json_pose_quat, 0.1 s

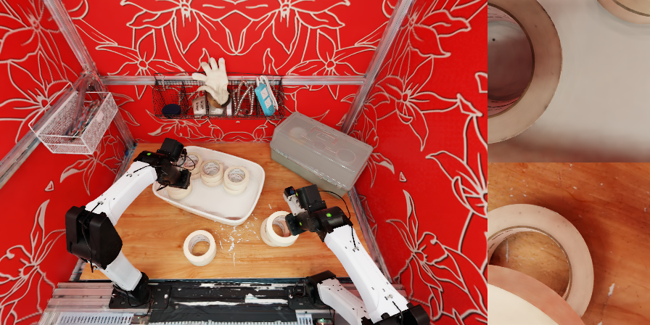R 214 -228 145, 41 17 -90, 38 -92 -1, 26. L 368 198 164, 35 -5 -94, -17 -99 -1, 50. Camera -133 -54 880, 65 0 -76, 0 -100 0
{"right": {"position": [0.214, -0.228, 0.145], "rotation": [0.047, -0.955, -0.189, -0.223], "gripper": 0.026}, "left": {"position": [0.368, 0.198, 0.164], "rotation": [0.008, 0.980, -0.085, 0.179], "gripper": 0.050}}

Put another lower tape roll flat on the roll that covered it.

{"right": {"gripper": 0.011}, "left": {"position": [0.392, 0.206, 0.159], "rotation": [0.010, 0.982, -0.061, 0.180]}}
